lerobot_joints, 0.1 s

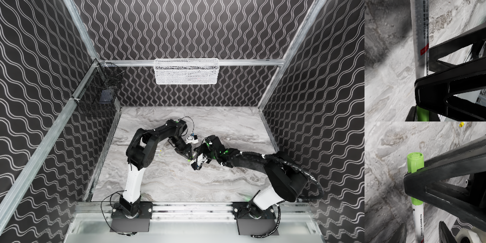R joints 40 90 42 2 -7 -98, 295 -34 87, 46 54 -70, 45 54 71, 35. L joints -32 122 89 -64 44 13, 260 9 79, -44 -53 -72, -49 -54 69, 14. Camera -135 48 899, 63 1 -77, 0 -100 -1
{"right_j1.pos": 40.0, "right_j2.pos": 89.7, "right_j3.pos": 42.5, "right_j4.pos": 2.2, "right_j5.pos": -7.0, "right_j6.pos": -97.9, "right_grip.pos": 37, "left_j1.pos": -32.2, "left_j2.pos": 122.0, "left_j3.pos": 89.4, "left_j4.pos": -64.2, "left_j5.pos": 43.6, "left_j6.pos": 12.9, "left_grip.pos": 15}

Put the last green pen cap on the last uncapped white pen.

{"right_j1.pos": 40.5, "right_j2.pos": 89.6, "right_j3.pos": 42.4, "right_j4.pos": 1.6, "right_j5.pos": -6.1, "right_j6.pos": -97.6, "right_grip.pos": 39, "left_j1.pos": -32.1, "left_j2.pos": 122.2, "left_j3.pos": 90.0, "left_j4.pos": -65.2, "left_j5.pos": 44.9, "left_j6.pos": 11.9, "left_grip.pos": 0}
